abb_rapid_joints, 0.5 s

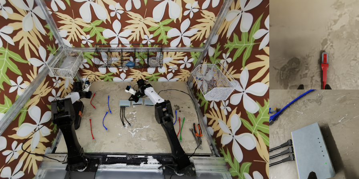R joints 23 151 136 -53 -41 -38, 487 30 64, -1 72 -69, 94 -23 -26, 0. L joints 15 127 91 -13 12 19, 553 410 58, 65 -6 -76, -15 -99 -5, 24. Camera -97 -48 886, 65 4 -76, 4 -100 -2
T_ROB_R: MoveAbsJ [22.7,151.3,136.3,-52.7,-41.3,-38.5], vmax, fine, tool0;
T_ROB_R: g_MoveTo 0.0;
T_ROB_L: MoveAbsJ [14.7,126.9,90.6,-12.6,12.2,18.8], vmax, fine, tool0;
T_ROB_L: g_MoveTo 24.3;

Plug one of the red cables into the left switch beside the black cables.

T_ROB_R: MoveAbsJ [22.7,150.7,135.9,-52.1,-41.4,-38.4], vmax, fine, tool0;
T_ROB_L: MoveAbsJ [15.0,127.6,90.2,-13.7,16.5,20.2], vmax, fine, tool0;
T_ROB_L: g_MoveTo 25.3;
